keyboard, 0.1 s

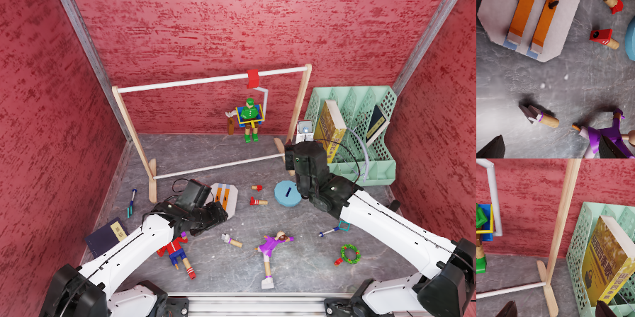R 198 545 510, 11 23 97, 98 -17 -7, 57. L -59 760 361, 42 84 35, 83 -50 22, 74. Camera 890, 1 77 63, 100 -2 0

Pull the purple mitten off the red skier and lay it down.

L> a13 f7 s14 k2 q2 j3 z5
